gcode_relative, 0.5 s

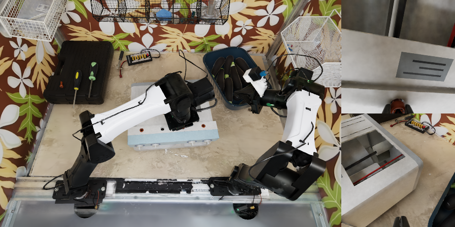R 279 -295 248, 49 71 -50, 82 -57 -1, 0. L 183 -95 193, 6 -13 -99, 27 -95 14, 13. Camera -113 -36 834, 48 -2 -88, -2 -100 1

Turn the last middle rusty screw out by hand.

T2 G91 G1 X-0.7 Y-0.5 Z-0.3 A-0.6 B2.6 C20.4 S30.4
